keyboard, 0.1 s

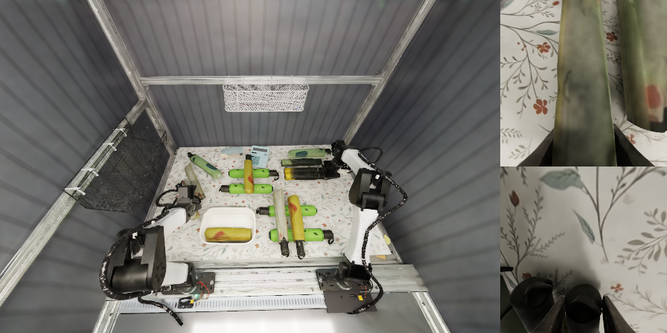R 430 769 553, -2 99 15, 1 15 -99, 33. L -318 762 372, -30 80 51, 86 -1 51, 43. Camera 795, -1 77 63, 100 1 0

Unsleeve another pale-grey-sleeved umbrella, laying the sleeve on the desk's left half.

R> x33 L> w1 x38
